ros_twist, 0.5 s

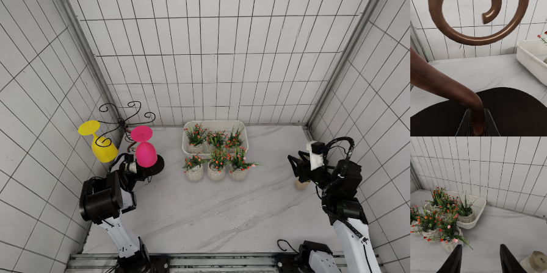R 300 -274 294, 90 37 -22, 38 -93 -1, 43. L 418 379 101, 97 -14 -18, -14 -99 -1, 11. Camera -129 53 905, 66 1 -75, 0 -100 -2

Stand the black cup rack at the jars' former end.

right_twist: {linear: {x: 0.000, y: 0.000, z: 0.000}, angular: {x: 0.00, y: 0.00, z: 0.00}}
right_gripper: {position: 0.044}
left_twist: {linear: {x: 0.000, y: 0.000, z: -0.001}, angular: {x: 0.00, y: 0.00, z: 0.00}}
left_gripper: {position: 0.000}
